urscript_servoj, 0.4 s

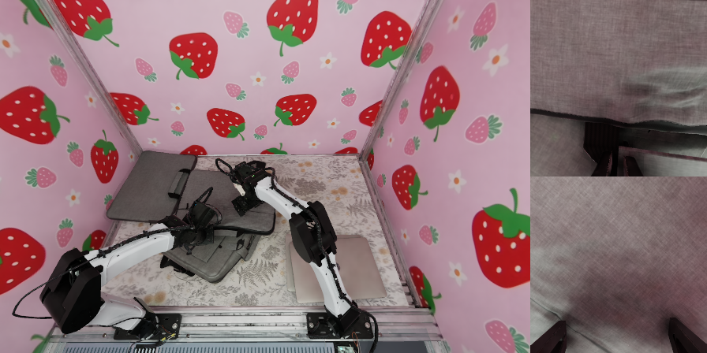R joints 37 126 110 -56 0 0, 405 -7 82, 24 19 -95, 60 -80 -1, 89. L joints -35 86 54 -39 -13 -36, 279 155 71, 39 0 -92, 5 -100 2, 9. Camera -92 -88 879, 63 1 -78, 0 -100 -2
servoj([0.6439, 2.2057, 1.9151, -0.9712, -0.0076, -0.0087]) # right
rq_move(9) # right
servoj([-0.6169, 1.4982, 0.9347, -0.6853, -0.2338, -0.6357]) # left
rq_move(231) # left

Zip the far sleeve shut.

servoj([0.6392, 2.1713, 1.8019, -0.8925, -0.0082, -0.0131]) # right
rq_move(6) # right
servoj([-0.6647, 1.5061, 0.9625, -0.7004, -0.2457, -0.5548]) # left
rq_move(146) # left
